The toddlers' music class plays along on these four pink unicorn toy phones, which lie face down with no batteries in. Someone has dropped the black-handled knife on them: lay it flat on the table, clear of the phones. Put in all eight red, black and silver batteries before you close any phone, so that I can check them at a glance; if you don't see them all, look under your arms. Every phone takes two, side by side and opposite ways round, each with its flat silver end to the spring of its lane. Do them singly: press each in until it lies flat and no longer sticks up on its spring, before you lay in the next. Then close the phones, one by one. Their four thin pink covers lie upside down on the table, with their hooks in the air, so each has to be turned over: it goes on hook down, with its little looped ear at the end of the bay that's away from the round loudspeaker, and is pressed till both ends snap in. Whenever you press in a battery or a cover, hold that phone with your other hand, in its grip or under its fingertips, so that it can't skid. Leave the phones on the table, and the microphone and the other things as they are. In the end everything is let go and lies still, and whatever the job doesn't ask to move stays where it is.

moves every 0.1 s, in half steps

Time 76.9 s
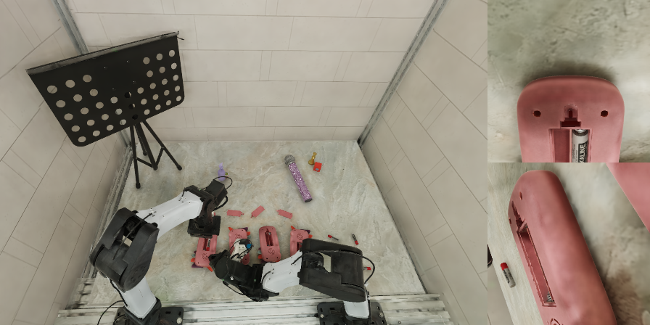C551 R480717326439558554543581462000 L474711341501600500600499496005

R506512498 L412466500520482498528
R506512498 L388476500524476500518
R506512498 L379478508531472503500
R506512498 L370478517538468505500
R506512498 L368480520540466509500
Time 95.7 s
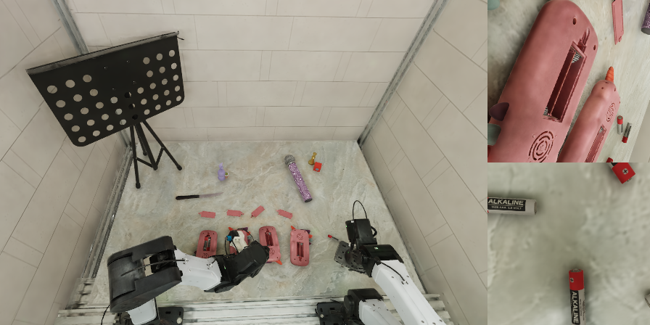C551 R596712324517594529590498456027 L528710330557558558542419541000

hold
hold
R505520497500494500500 L499520503
R505540494500486500500 L498538504
R506556491500486500500 L498534504
R503564486496488501500 L497516502
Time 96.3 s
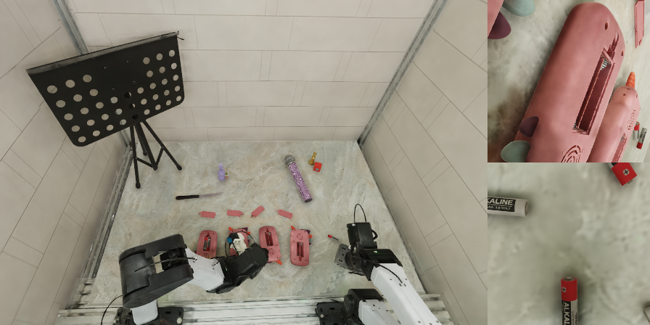C551 R598716323518594530591496459027 L528716330555560557544420541000

R497552492498492504500 L501494502501500494500
R494540499501496504500 L506490501500500493500
R496532498 L502500499
R494530495 L502508499
R494528492 L499516498
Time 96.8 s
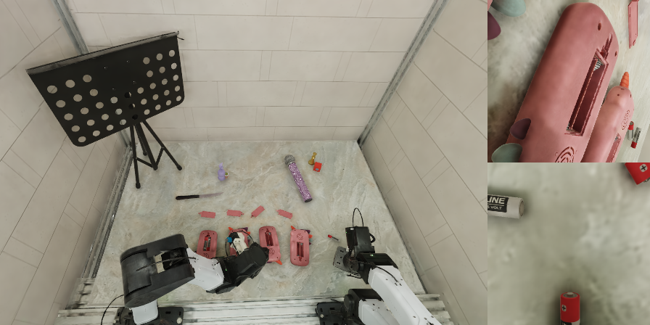C551 R598720324517593533592496461027 L528715330557558558542419541000

R495528489496498505500 L498522497
R495524486495498503500 L495522496
R494520487495498503500 L492520496
R495520486493500505500 L492514496
R496520483493500505500 L494512495
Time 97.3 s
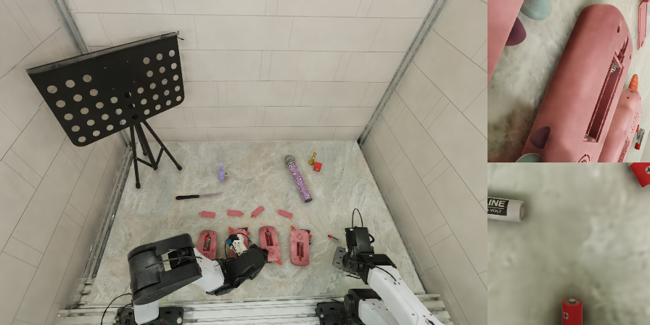C551 R598722324517593533592497461027 L528718330557557558541418540000

R496518483493500505500 L493512497
R495514486495500503500 L493512497
R497508492497500502473 L494512495
R498508494497500502473 L494512495
R499506491498500501490 L494512495
